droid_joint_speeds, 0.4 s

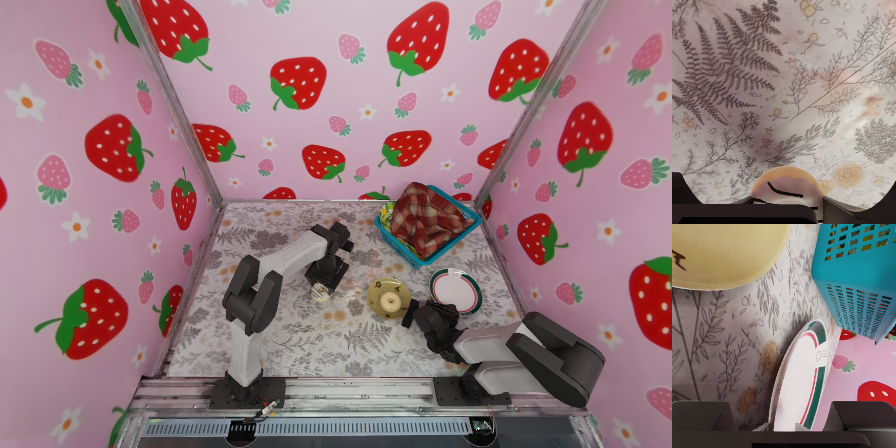R joints 40 78 6 21 52 -43, 227 -317 22, 80 -36 -48, 43 -22 88, 25. L joints -35 112 88 -61 0 -4, 281 112 70, 7 -4 -100, -50 -86 0, 57. Camera -127 72 890, 64 -1 -77, -1 -100 0

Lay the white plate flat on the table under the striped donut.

[-0.01, 0.04, -0.01, 0.06, -0.02, -0.02, 1.00, 0.00, 0.01, 0.00, 0.00, 0.00, 0.00, 0.31]
